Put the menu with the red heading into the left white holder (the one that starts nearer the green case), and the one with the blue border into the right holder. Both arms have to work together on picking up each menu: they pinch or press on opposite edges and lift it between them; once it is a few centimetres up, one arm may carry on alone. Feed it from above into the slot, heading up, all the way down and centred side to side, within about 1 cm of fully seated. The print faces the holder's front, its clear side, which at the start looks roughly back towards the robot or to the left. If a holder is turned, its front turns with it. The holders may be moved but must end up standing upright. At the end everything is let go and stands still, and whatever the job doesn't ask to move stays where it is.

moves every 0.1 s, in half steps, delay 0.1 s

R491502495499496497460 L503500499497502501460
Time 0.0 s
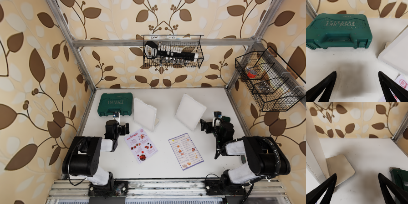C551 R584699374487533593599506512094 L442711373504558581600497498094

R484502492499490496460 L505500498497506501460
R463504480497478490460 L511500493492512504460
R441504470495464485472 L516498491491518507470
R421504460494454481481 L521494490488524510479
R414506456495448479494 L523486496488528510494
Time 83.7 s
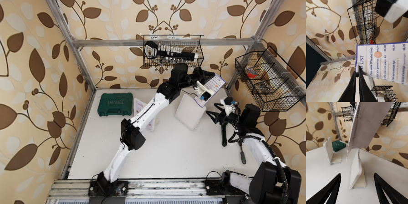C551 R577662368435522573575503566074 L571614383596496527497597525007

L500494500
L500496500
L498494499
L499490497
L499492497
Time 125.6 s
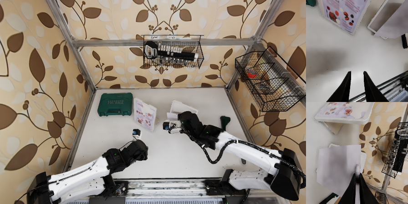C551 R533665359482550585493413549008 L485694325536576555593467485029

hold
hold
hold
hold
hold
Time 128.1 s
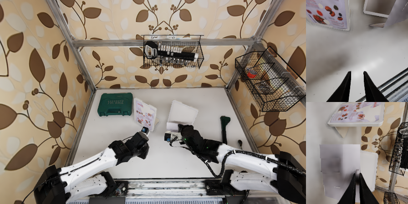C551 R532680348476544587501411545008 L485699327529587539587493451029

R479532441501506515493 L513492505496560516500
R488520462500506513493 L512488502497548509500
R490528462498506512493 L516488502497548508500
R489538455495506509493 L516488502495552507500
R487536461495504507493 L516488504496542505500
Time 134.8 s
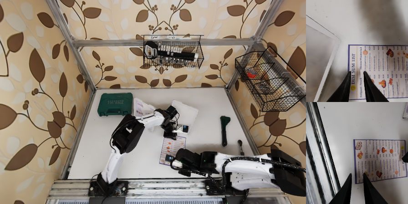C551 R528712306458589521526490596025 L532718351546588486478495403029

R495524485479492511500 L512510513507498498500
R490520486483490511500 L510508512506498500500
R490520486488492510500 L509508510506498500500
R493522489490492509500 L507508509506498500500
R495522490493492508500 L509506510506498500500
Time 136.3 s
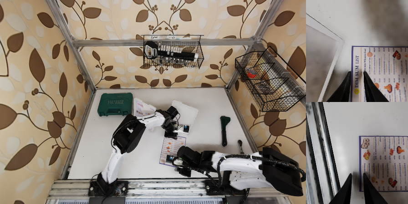C551 R528719305454588510523501597025 L534719353546588489479499402029

hold
hold
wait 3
R499502508 L498500506
R497504514 L496502511500502500500
R495508515 L495506515
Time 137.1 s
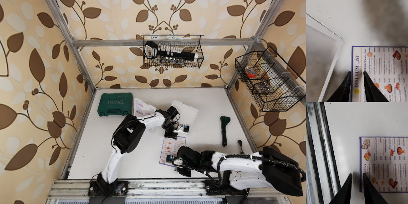C551 R528719306453588510523501597025 L534719353546588489479499402029

R493510512 L493510514
R490508511 L487512512
R488506509 L488512509
R490506505 L492512505
R490506503 L495512502
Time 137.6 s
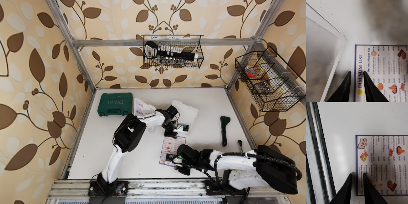C551 R528721307454588510523501597025 L534720355546588489479499402029

R493508502 L496512501
R496508501 L497510501
R501508498 L497508503
R503508497 L496508501
R503508497 L496506501
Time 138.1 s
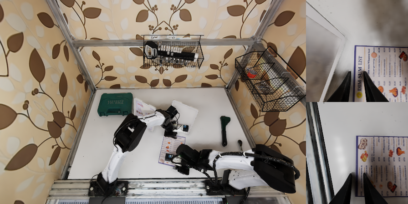C551 R526721308452587511523500597025 L534721355546588489479499402029

R503508497 L496506501
R503506497 L496506501
R503506497 L496506499
R503506497 L497506497
R503506497 L497506497
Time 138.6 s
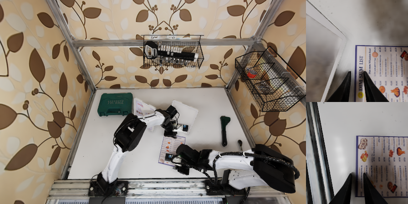C551 R526721308452587511523500597025 L534721356546588489478500402029

R503506497 L497506497
R503506497 L497506497
R503506497 L497504497
R505506498 L497504497
R506506496 L497504497
R506506496 L497504497
R506506496 L497504497
R506506496 L497504497
R506506496 L497504497
R506506496 L497502497
R506506496 L497504497
R505506498 L497504497
R505506498 L499502497
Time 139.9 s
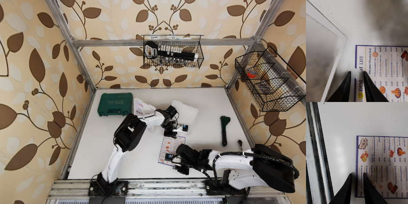C551 R526721308452587511523501597025 L534722356547588489478500403029

R506506496
R506506496 L500494500
R506506496 L502486501
R506506496 L497486501499502502500
R506506496 L495484502499506502500
R506506496 L492484504
R506506496 L492486505
R506506496 L495488509
R506506496 L498490510
R506506496 L500492511
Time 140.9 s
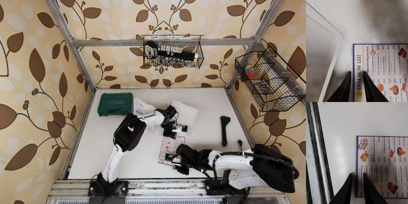C551 R526721308452587511523501597025 L532722355546588487475498403029

R506506496 L500496511
R506506496 L500496511
R506506496 L500498511
R506506496 L500498511
R506506496 L500498511
R506506496 L500498511
R506506496 L500498511
R506506496 L500498511
R506506496 L500498511
R505504498 L501500509
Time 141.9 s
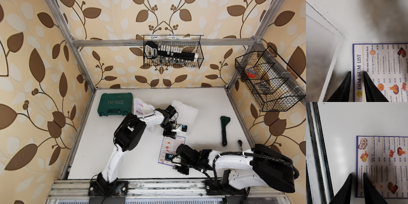C551 R526721308452587511523501597025 L532722355546588486474498403029

R506506496 L501498509
R506506496 L500498506
R506506496 L500498506
R506506496 L501500504
R506506496 L501498504
R506506496
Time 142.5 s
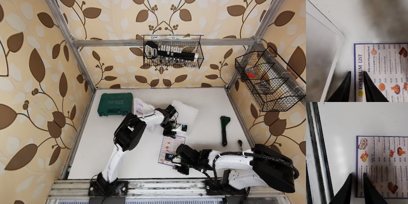C551 R526721308452587511523501597025 L532722356546588486475498403029

R506506496
R506506496
R506506496
R506504496 L501492496
R506506496 L502486494
R506506496 L497486497501498503500
R506506496 L493484502502496507500
R505504498 L494484500502496505500
R506506496 L496484499
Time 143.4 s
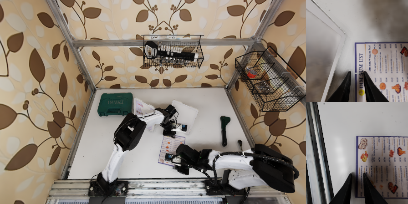C551 R526721308452587511523501597025 L532722357544589488475499403029

R506506496 L500486494
R506506496 L500488494
R506506496 L500488494
R506506496 L501490492
R506506496 L500492494
R506506496 L500494494
R506506496 L501496492
R506506496 L501498492
R506506496 L499498491
R506506496 L499498491
R506506496 L499498491
R506506496 L499498491
R506506496 L499498491
R506506496 L499498491
R506506496 L499498491
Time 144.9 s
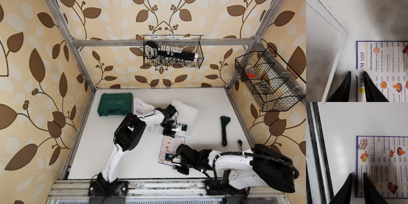C551 R526721308452587511523501597025 L531722357543589489476499403029

R506506496 L499498491
R506504496 L497498490
R506502496 L497496490
R506502496499502497475 L496496492497500501470
R506502496499502497475 L498496493497500501470
R508504495498500495490 L499496496500502500487
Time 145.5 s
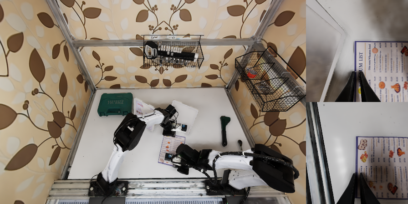C551 R526721308451587511523500597009 L531722357544589488476499403011

R510504497498502495493 L498498493499502502492
R510504497498502495493 L500496494500502500492
R508504496498502495493 L499496496498502499492
R508504496 L499496497
R508504496 L499496496
R507504498 L499496496
R507502498 L499496496
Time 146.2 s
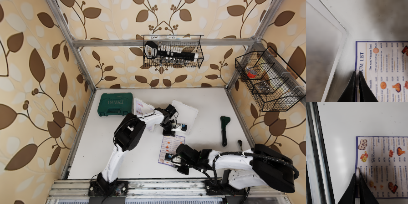C551 R526721308452587511523501597008 L531722357544589489477499403008

R504502499 L499496496
R504502499 L499496496
R504502499 L499496496
L501496498
L501496496
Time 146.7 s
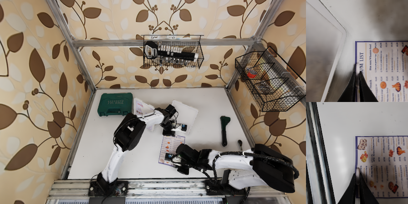C551 R526721308452587511524501597008 L531722357543589489476499403008

L501496496
L501496498
hold
hold
L501498496
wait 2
L501498503
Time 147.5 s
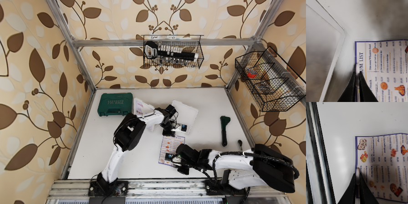C551 R526721308453587511524501597008 L531722356543589487476498403008

L503498503
L502498505
L502498505
L502498505
L503498503
L503498503
L502498505
L502498505
R500496500503498499493 L503492503
R501492503505500498493 L502486501504498499492
R502480505513500498493 L501466496507498498492
R500468511520500497493 L498448493510498497492
R496450516529500498493 L500426489511498498492
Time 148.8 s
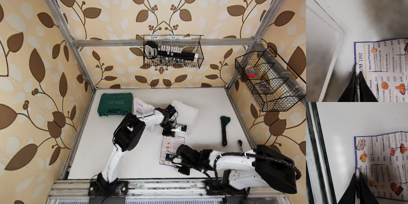C551 R529720307456589513523498597008 L530719355544589488476499403008

R489438524534502500493 L498416489514498497492
R480426537539502504493 L495410490519496501492
R470420547544504508493 L490412492523496502492
R465432543536504513493 L490440498518494502492
R461438550539502516493 L492440499522496504492
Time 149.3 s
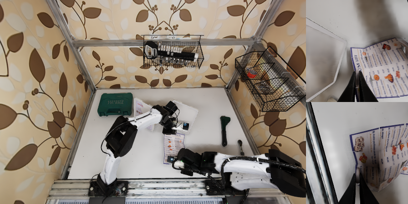C551 R532716309464590526522481596008 L531703352546589496474508404008

R459438560544502518493 L492438499526496505492
R453438558541500521493 L494442500526496505492
R450436563547498523493 L496424501533498503492
R448436566551498525493 L497416503537498503492
R450438563548498526493 L496426505533498502492
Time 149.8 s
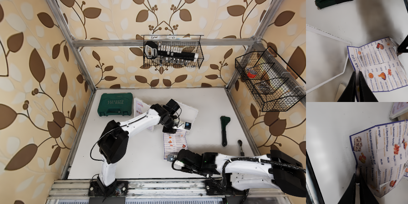C551 R534713316468584544521461589008 L530690351544589510473524407008

R448436566552498527493 L498418506538498501492
R447432570554498526493 L498410510540498502492
R448432566550500527493 L500416511538498501492
R449426569552500527493 L504404512542500501492
R448420573553500530493 L503394516548500498492
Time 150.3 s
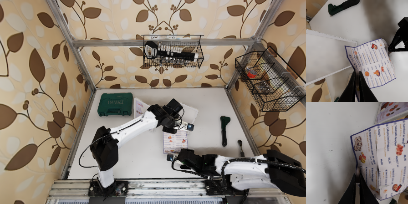C551 R532711324466572561519442579008 L529677349542587526471540413008

R451422563547502528493 L503406516541500498492
R451408565544502531523 L504400518546500497492
R448394566543502533523 L504396523550502497492
R455384560540504536518 L514386526553504496492
R459376549536502535500 L524372528553508494492
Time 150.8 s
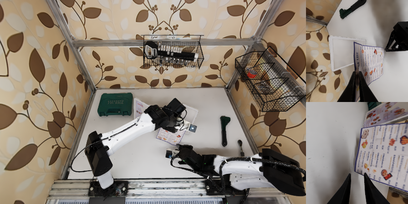C551 R531705332464558573520429567030 L529663349541580544465558427008

R468378524530502534500 L539366533546510489492
R475378510524502534500 L545374535538510488492
R480388501521502531500 L545400534528510489492
R487406502509500527540 L552426534522512493492
R492418505499500525540 L554442533518514496492
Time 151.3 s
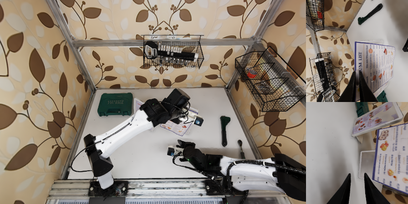C551 R532696332462551577524425561049 L536639353551565557465576445008

R490424509494500528525 L553446530517516495492
R489428526486498531505 L547436530521520490492
R488436538479496533500 L543426528524524487492
R482440538481494534500 L537436528523522489492
R478432537479490539500 L535428532528524487492
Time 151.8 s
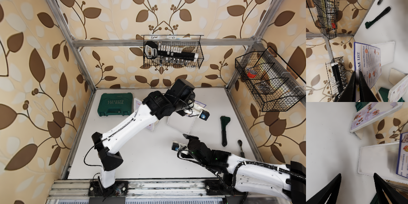C551 R539693336465560571529435570073 L543626357560556557462583459008

R479426535478486543500 L537426533533526486492
R477422534487488542500 L534438529528522487492
R480412531487486546500 L535430532531522484492
R485406529486482550500 L535424532534524483492
R498392540486486557500 L538430542535522481492
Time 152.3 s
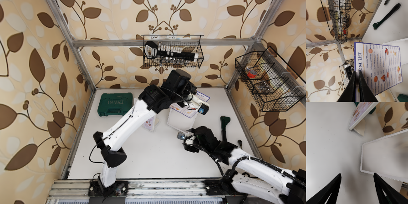C551 R544692340457570558539457581073 L545616361570545555461589477008

R501382543489484560500 L539444546533518480492
R503382544494480564500 L540470549526514482492
R508388548498478563500 L543486552519510482492
R493404536507478550500 L539496544514506486492
R496402535514478548500 L539504544511504487492
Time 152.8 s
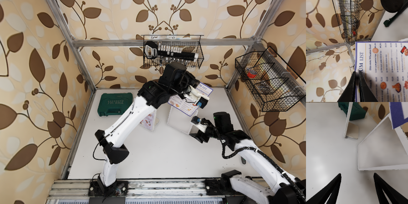C551 R554682349441564549554486583073 L548610367577533554466594492008

R506396541520480550500 L539506546509504486492
R518396549521484546500 L536504543509502486492
R528392551529486544500 L532504546509502486492
R529390543531484543500 L530506541509502488492
R535392538534486542500 L529504538507502488492
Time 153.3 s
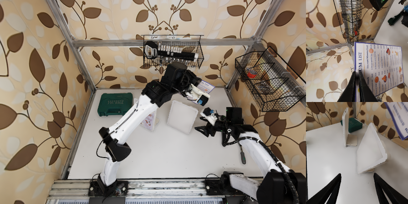C551 R560676353428551547556502583073 L551612372579529554468595495008

R521406531533486531500 L526502533506500489492
R512412530535486526500 L523502530505500491492
R511416534537486522500 L522500527505500491492
R517416540537490522500 L518494526506500489492
R518422538534492517500 L515486523507500488492
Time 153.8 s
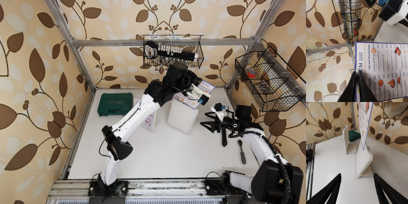C551 R566670357420536548555512583073 L553614374580529553468595495008

R503430537534492512500 L514484520509500488492
R495436537533492508500 L515486518506500489492
R493442538534492506500 L515490518505500491492
R493446538532494505500 L515492518505498491492
R486452533531492503500 L511492517505498491492
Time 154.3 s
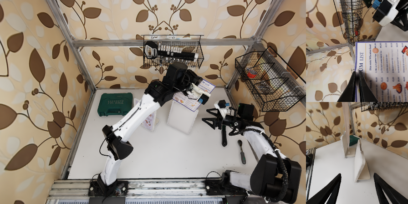C551 R568667361419529550555513582073 L554614375580527553470595497008

R483458530529492502500 L507488511505498493492
R485462524525492501500 L502488507502498494492
R491464520525494501500 L501496504
R496464518524494498500
R496462516526494499500
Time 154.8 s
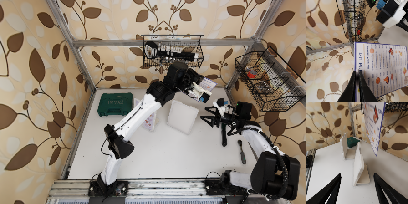C551 R566667363417526550554512583073 L555613377581523554473596499008

R496464516524494498500
R496462516524494498500
R497464514524494498500
R498464512522496497500
R498468510520496499500
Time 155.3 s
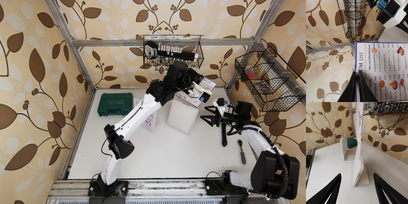C551 R566665364417524550553508584073 L555612377581523554474597499008

R499476508515498499500
R501486504509500499500
R499494502
hold
hold
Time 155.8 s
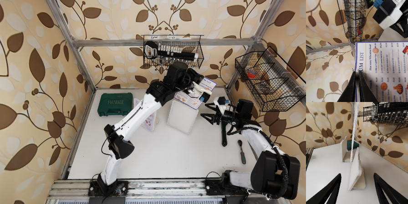C551 R566662366416521550552502585073 L555612377581523554474597499008

hold
hold
hold
hold
hold
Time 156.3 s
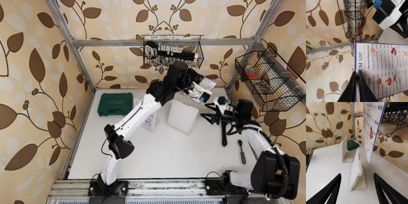C551 R566662365416521550552503585073 L555612377581523554474596498008

hold
hold
R502504501
R502504501
hold
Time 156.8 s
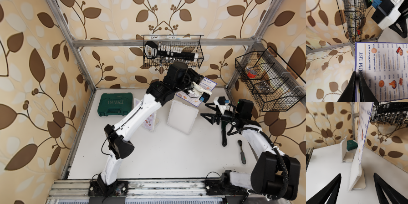C551 R566662366417521551553502585073 L555613377581523554473596498008

hold
hold
hold
hold
hold
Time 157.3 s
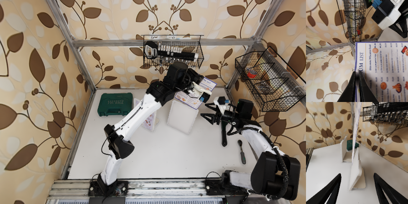C551 R566662365417522551553503585073 L555613377581523554473596498008

hold
hold
hold
hold
hold
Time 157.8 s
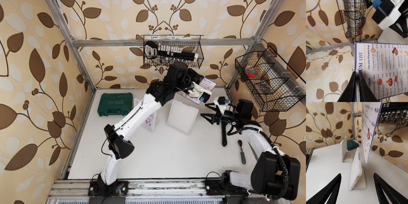C551 R566662365417522551553503585073 L555613377581523554473596498008

hold
hold
hold
hold
hold
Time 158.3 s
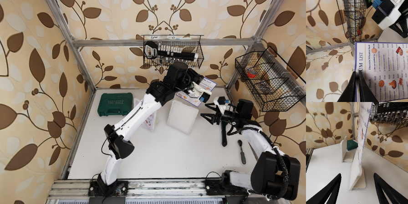C551 R566662365417522551553503585073 L555613377581523554473596498008

hold
hold
hold
hold
hold
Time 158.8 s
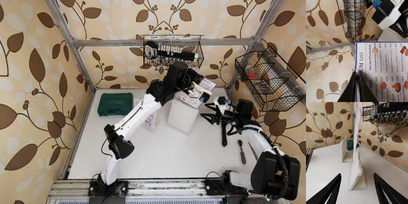C551 R566662365417522551553503585073 L555613377581523554473596498008

hold
hold
hold
hold
hold
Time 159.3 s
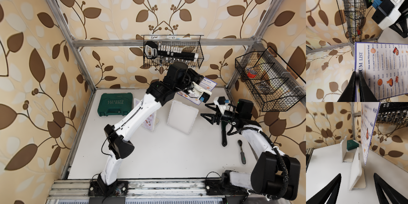C551 R566662365417522551553503585073 L555613377581523554473596498008

hold
hold
hold
hold
hold
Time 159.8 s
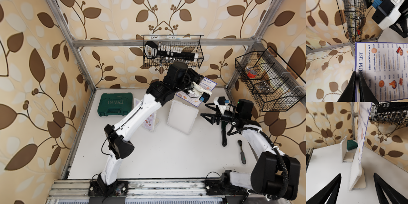C551 R566662365417522551553503585073 L555613377581523554473596498008

hold
hold
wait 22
R497498503501498503500 L500502500
R496496505504498506500 L497504501
R494492511507498511500 L497506503
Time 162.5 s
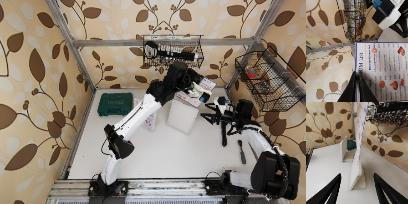C551 R566662366417522551553503585073 L555613377581523554473596498008

R491490512509496516500 L495510502
R487490512508496518500 L494510504
R484486513510494521500 L490506503
R477482511511494517500 L485490499
R475480510509496512500 L486484497506500496492
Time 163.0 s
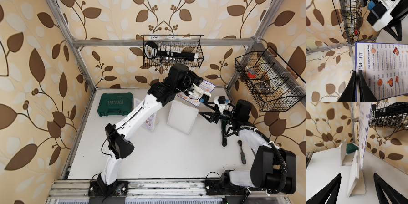C551 R565662369415513551552504585073 L556618378580526554471596496008

R474482507508498507500 L483476494506500496492
R476486508507500505500 L482466491506500494492
R481496510 L482462491506500494492
R483502511 L483464489506500494492
R485504512 L483468489506502494492
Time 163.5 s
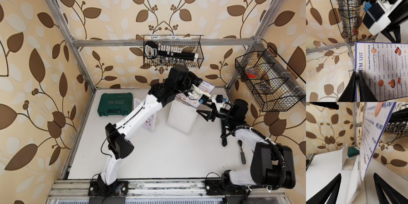C551 R560660370413507549549501587073 L556619379580526554471596496008

R486504510 L484470490504502495492
R493504508 L491478495
R498502506 L499492497
R501502504499504504460 L505502498
R499502504499504504460 L505502498
